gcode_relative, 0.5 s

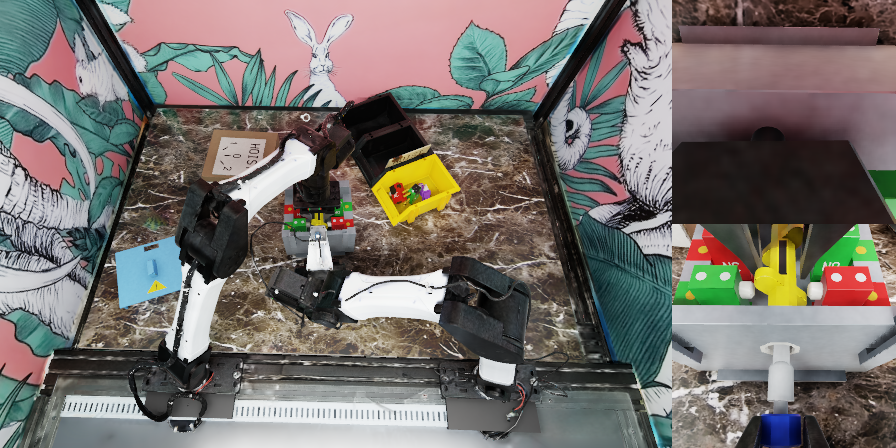R 233 48 74, 75 6 -66, 7 -100 -1, 21. L 353 58 74, -2 0 -100, 7 -100 0, 31. Camera -97 6 875, 47 1 -88, 2 -100 0

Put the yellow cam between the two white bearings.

T1 G91 G1 X13.2 Y1.2 Z0.4 A0.2 B-0.3 C-0.4 S0.0
T2 G91 G1 X0.3 Y0.1 Z0.2 A0.0 B0.0 C0.0 S30.3
